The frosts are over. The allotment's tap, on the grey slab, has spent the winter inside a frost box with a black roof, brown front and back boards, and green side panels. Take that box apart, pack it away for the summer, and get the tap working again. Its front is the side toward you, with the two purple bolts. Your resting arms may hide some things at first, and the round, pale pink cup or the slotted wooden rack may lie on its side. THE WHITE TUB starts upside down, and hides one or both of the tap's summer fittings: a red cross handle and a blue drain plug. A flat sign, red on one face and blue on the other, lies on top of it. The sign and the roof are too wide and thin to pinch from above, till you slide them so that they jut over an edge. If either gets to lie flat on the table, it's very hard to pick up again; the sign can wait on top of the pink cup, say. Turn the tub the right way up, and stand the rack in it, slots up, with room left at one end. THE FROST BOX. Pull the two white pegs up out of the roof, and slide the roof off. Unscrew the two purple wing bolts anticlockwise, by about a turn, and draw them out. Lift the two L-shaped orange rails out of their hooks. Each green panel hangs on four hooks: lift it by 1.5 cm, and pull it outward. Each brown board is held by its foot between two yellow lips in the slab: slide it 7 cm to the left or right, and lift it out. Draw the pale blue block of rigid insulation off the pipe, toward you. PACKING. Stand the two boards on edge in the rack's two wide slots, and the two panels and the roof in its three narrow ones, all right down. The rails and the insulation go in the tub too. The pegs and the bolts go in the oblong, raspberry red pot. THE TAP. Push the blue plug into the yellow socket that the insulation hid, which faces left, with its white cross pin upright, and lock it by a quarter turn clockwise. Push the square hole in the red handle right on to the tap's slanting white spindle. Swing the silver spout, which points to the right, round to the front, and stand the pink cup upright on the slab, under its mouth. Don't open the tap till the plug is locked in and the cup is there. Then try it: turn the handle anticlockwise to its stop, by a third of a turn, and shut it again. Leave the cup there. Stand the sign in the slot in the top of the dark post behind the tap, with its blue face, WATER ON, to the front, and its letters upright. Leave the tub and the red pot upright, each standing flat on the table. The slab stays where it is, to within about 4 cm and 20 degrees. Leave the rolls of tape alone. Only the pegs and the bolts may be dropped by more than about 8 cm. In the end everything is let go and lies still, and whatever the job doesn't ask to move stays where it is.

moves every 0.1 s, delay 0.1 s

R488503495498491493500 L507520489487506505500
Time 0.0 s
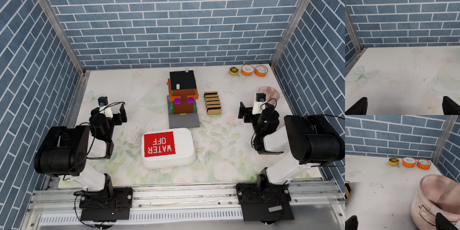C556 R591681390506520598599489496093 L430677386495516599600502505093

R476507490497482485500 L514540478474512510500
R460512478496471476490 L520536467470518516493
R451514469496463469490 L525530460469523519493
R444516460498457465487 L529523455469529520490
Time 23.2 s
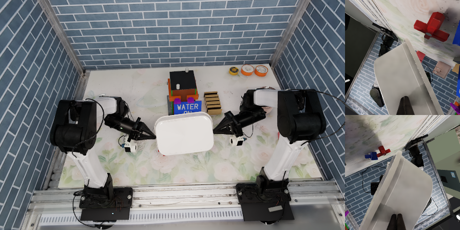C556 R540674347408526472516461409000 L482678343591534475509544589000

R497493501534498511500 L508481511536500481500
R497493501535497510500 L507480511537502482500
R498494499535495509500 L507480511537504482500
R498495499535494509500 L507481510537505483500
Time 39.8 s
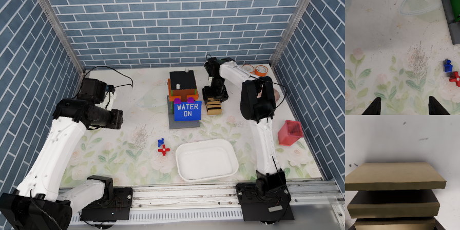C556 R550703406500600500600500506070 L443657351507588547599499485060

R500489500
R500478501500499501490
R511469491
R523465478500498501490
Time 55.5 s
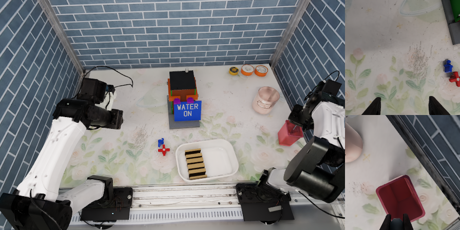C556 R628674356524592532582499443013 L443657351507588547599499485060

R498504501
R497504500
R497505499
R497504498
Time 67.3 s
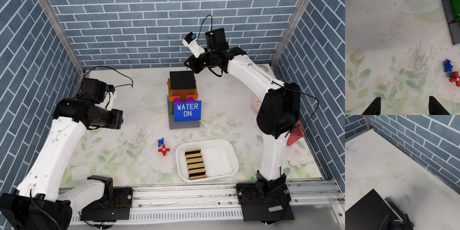C556 R514647419439558554567502574013 L443657351507588547599499485060

R550486484494519497490
R571483473494526497490
R584477465495530498490
R587478460496531498490
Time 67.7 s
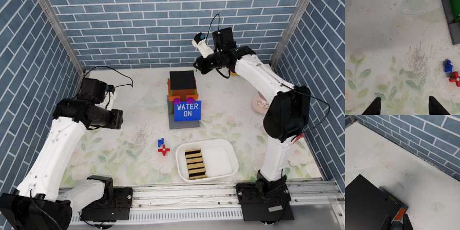C556 R528646416451565559579504561013 L443657351507588547599499485060

R584485458496531498490
R581500455494530498490
R580511452492530498490
R579517450491529498490
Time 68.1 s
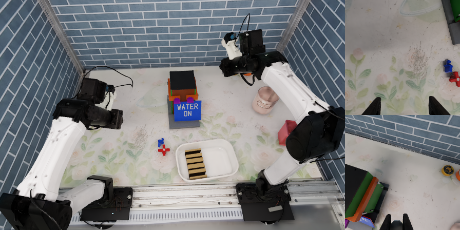C556 R557642402474569568595504532013 L443657351507588547599499485060

R578516449492528498490
R576515449493528499490
R574515448493527499490
R573516449493526499490
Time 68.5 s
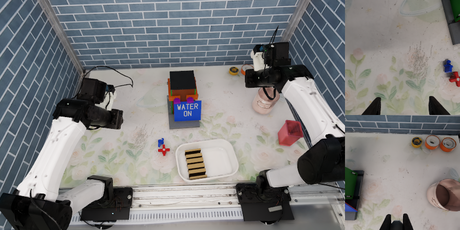C556 R582646388495574567600504502013 L443657351507588547599499485060

R572517449493526499490
R572517451494526499490
R571516452495525500490
R571520455496525499490
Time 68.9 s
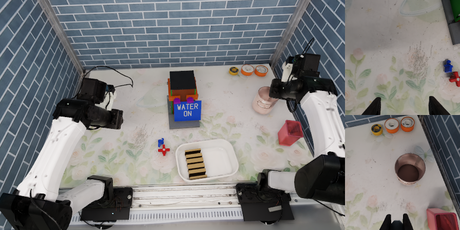C556 R608650375515578561596504471013 L443657351507588547599499485060

R569525457497524498490
R551541462496519499490
R536550468497515500490
R517547479498508499490
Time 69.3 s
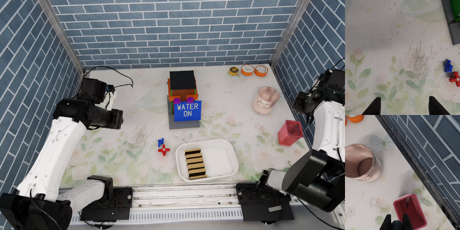C556 R628660363529582550585502447013 L443657351507588547599499485060

R507536488500504498490
R503520495502502497490
R504512496503502497490
R503504497503501497490
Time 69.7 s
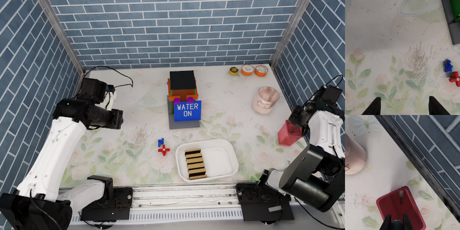C556 R630674358529585545582502443013 L443657351507588547599499485060

R502501497502501497490
R501499497502501497490
R500499497502501497490
R500500496
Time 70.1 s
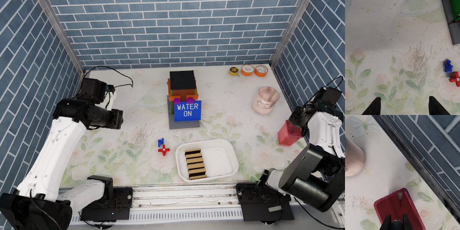C556 R630674359530584545582502443013 L443657351507588547599499485060

R499500496
R500500496
hold
hold
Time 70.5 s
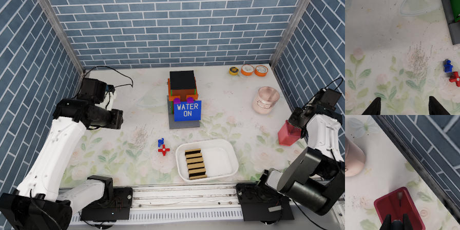C556 R630674358532583547582501443013 L443657351507588547599499485060

hold
hold
hold
hold
R500500500500500500522 L499498507505500509500
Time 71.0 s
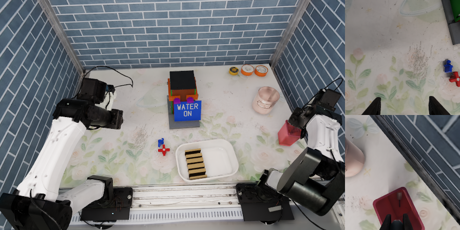C556 R630674358532583547582501442013 L443657351507588547599499485060

R500500500500500500522 L499496513511500518500
R500500500500500500518 L521496516518509526500
L540497517522516531500
R497491507504500502500 L560497517528521534500
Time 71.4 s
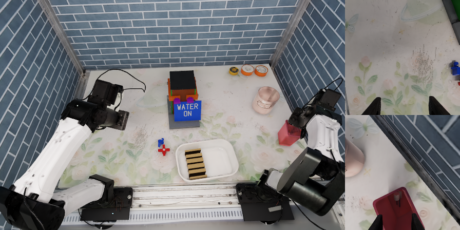C556 R630674358532582547582501442034 L452658353498583556593522471060

R494483513509501503500 L568496520533522535500
R478479527519500508500 L577497519538521534500
R463477539527498511500 L582494519542520532500
R441479551534493518506 L582494518542518529494
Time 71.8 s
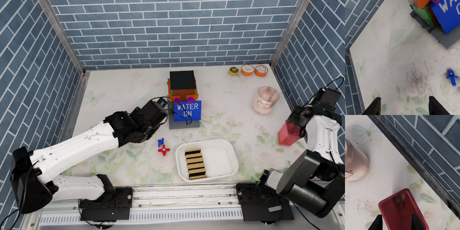C556 R626671362530577556581511442034 L479662356495562578563563455060

R428486554535490524506 L580494517541515525494
R421486556534487530506 L567492519536511520500
R419481557534485533500 L556489521533508516500
R418477556531482536505 L544485526529504513500
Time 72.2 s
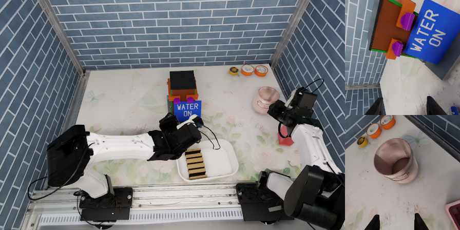C556 R602671376503562579580546461042 L503667360500533594533589468055

R416477554528478538500 L538485528527502512500
R414479549522473541506 L530492533523500513500
R411479544519469542500 L524498539520497515500
R410479536513464543506 L518498538517495514500
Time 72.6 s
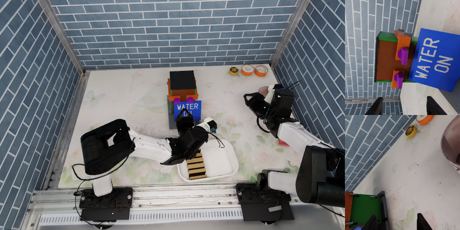C556 R579672389470544584564575484048 L514671369500516599516598484055

R410480527509459543500 L518493534515495510500
R415480520504456540506 L514489523512497505500
R420479515501454537505 L510489516509497503500
R429480510499456530506 L505491509506498501500
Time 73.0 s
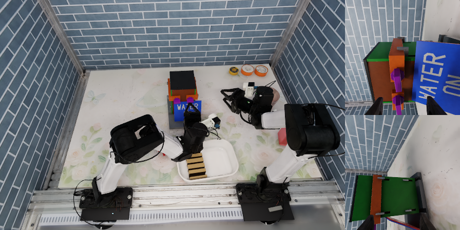C556 R554676398428524566529596498055 L519674379495504600501600496055

R437485505497457524500 L502494505504499500500
R452488500497465517500 L500496503
R463492498497471511500 L500499502
R475495495498479506500 L500500502
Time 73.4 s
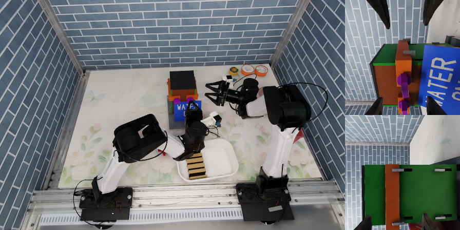C556 R536674403406505535505600500059 L519672380495501600500600499055

R481498497498484504500 L500501502
R487502497499490502500 L500502502
R491505497499493501500 L501501501
R494506497499496500500
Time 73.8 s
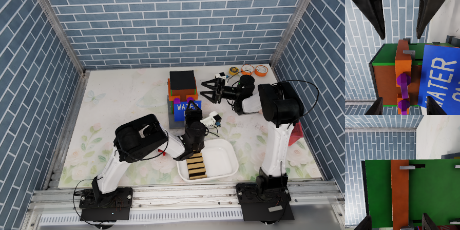C556 R531671403402501522500600499059 L519672381494500600500600500055

R495506499499496500500
R495506500499497500500
R495506500
R496505500
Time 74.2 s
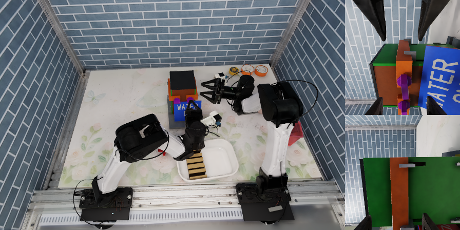C556 R531672402402501520500600498059 L519672381494500600501600500055

R497503500
hold
hold
hold
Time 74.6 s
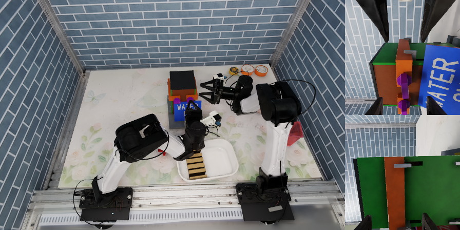C556 R530673402402501519500600498059 L519672381493500600501600500055

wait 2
R493500502 L501500508
R485500504500501500500 L502500516499502500500
R482499503 L501501520
R483500503 L500502520
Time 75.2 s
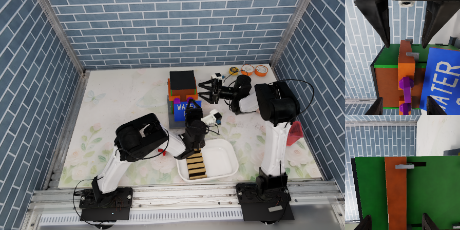C556 R527672402401500517500600499059 L519671383493499600502600501055

R492501504 L501504512
R498501506 L504505505
R500501505 L504505502
R500502504 L503505501
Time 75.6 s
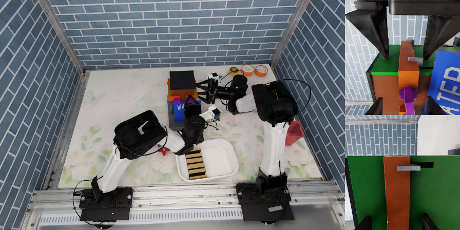C556 R524672402401500517500600499059 L518671387493500600501600500055

R500501504 L503504501
R499502503 L503504501
R500501503 L502503501
L501502501
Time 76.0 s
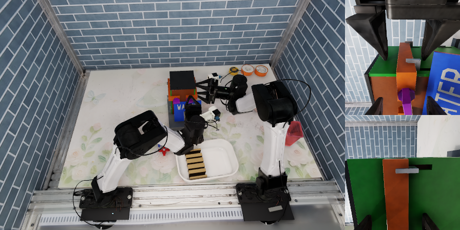C556 R524672402402501518500600498060 L519672387495501600501600499055

hold
hold
hold
hold
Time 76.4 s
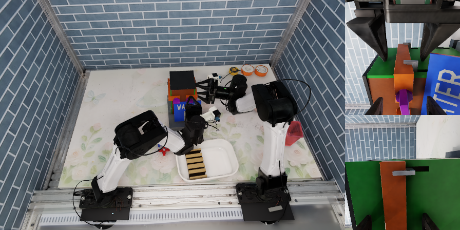C556 R524673403402501519501600497060 L519672387495501600501600499055

R500499499501499500460 L499499501501499500460
R500499499501499500460 L499500500501499500460
R500499499501499500460 L499500500500499500466
R500500499501499500477 L499498500501499500485
